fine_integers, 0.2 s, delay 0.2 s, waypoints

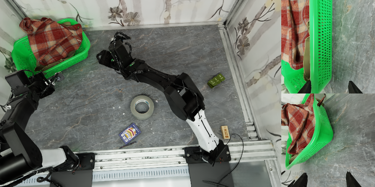R 472 154 121, 55 67 -50, 10 -65 -76, 56. L 376 422 106, 73 2 -69, -63 -36 -68, 56. Camera -13 -8 865, 36 -1 -93, -6 -100 -1
47197,15444,12063,-21691,1939,-7040,5605,37632,42157,10648,-20906,14181,-8907,5571

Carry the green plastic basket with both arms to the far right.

47116,16775,11964,-21620,1858,-6549,5606,39154,42929,12460,-19738,14308,-9741,5574
